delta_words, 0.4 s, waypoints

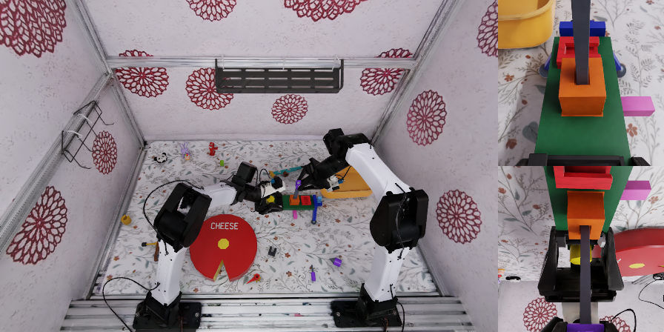R 182 701 495, -65 76 -5, 6 -1 -100, 22. L 116 808 493, 87 49 1, 1 1 -100, 60. Camera 885, 0 77 64, 100 0 0

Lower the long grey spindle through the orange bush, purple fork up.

R down 6 tipaway 0 close 12 L ccw 1 close 12
